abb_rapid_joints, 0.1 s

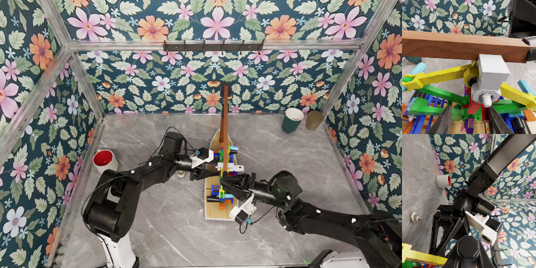R joints 36 78 25 54 -36 -88, 244 -10 217, 31 95 0, 3 0 100, 18. L joints -20 104 59 10 66 41, 332 13 160, -3 -97 -25, -99 7 -14, 45. Camera -107 72 900, 63 -1 -78, -1 -100 0
T_ROB_R: MoveAbsJ [35.9,77.8,24.5,54.0,-36.1,-88.5], vmax, fine, tool0;
T_ROB_R: g_MoveTo 17.9;
T_ROB_L: MoveAbsJ [-20.3,103.9,59.0,9.7,66.3,41.3], vmax, fine, tool0;
T_ROB_L: g_MoveTo 44.7;

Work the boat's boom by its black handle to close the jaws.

T_ROB_R: g_MoveTo 4.6;
T_ROB_L: MoveAbsJ [-19.6,105.4,60.5,7.3,68.0,40.4], vmax, fine, tool0;
T_ROB_L: g_MoveTo 45.8;
